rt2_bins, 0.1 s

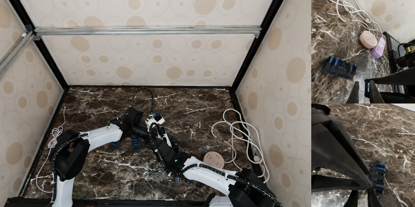R 282 -121 116, 74 5 -67, 20 -97 14, 16. L 306 -111 125, -18 -88 -43, -82 -11 56, 15. Camera -100 -74 929, 62 -1 -79, -2 -100 -1

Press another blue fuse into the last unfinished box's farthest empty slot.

0 128 128 128 128 128 128 229 127 128 128 128 129 128 230
